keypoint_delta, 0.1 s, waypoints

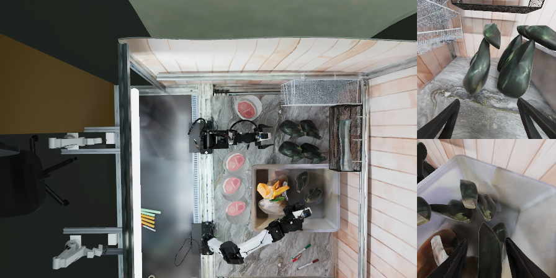R 473 1832 -440, 67 67 33, 46 -2 -89, 60. L 328 1915 -42, 98 20 6, 7 -4 -100, 95. Camera 2020, -1 100 -3, 100 1 0

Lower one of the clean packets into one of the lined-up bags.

R477472489498500503501501494 L510484501498501534503498465
